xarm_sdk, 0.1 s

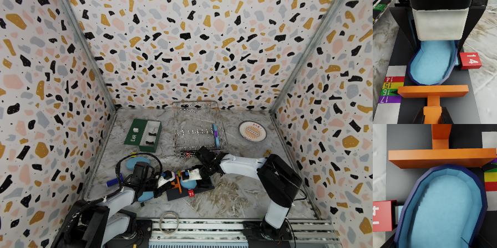R 204 16 28, -12 48 -87, 97 25 0, 68. L 181 128 57, 22 -83 -52, -97 -26 1, 16. Camera -110 67 870, 64 -1 -77, 1 -100 2
right.set_servo_cartesian([203.9, 15.8, 28.3, -180.0, -29.8, 104.2])
right.set_gripper_position(624)
left.set_servo_cartesian([181.4, 128.5, 57.3, 179.0, -58.9, -74.1])
left.set_gripper_position(145)

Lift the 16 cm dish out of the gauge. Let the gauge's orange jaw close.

right.set_servo_cartesian([204.5, 15.2, 31.4, -180.2, -29.9, 104.5])
right.set_gripper_position(499)
left.set_servo_cartesian([178.1, 139.9, 57.3, 178.9, -58.8, -74.0])
left.set_gripper_position(9)
